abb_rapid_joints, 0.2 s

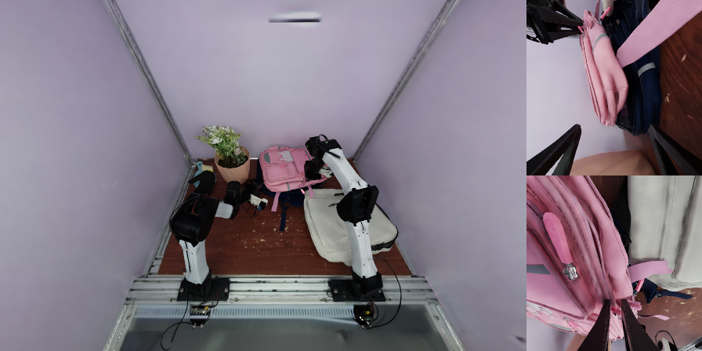R joints 16 138 143 -87 -1 107, 474 -169 141, 14 7 -99, -99 3 -14, 12. L joints -17 114 49 48 31 99, 445 84 96, 64 -72 -26, -18 19 -96, 84. Camera -51 61 790, 64 1 -77, 0 -100 -1
T_ROB_R: MoveAbsJ [16.2,137.6,143.4,-86.7,-1.2,106.8], vmax, fine, tool0;
T_ROB_R: g_MoveTo 11.7;
T_ROB_L: MoveAbsJ [-16.9,114.3,48.5,48.0,30.5,99.4], vmax, fine, tool0;
T_ROB_L: g_MoveTo 84.3;

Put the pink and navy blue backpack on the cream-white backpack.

T_ROB_R: MoveAbsJ [16.2,136.5,145.6,-85.4,-1.0,106.7], vmax, fine, tool0;
T_ROB_R: g_MoveTo 0.0;
T_ROB_L: g_MoveTo 85.6;
